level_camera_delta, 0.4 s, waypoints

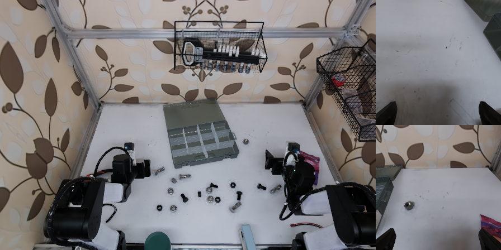R 359 777 486, -2 24 97, 100 4 1, 95. L -228 842 485, 7 60 79, 100 -9 -3, 95. Camera 889, -1 77 63, 100 1 0

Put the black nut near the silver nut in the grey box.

R473505485479493495442 L530476478487490498441
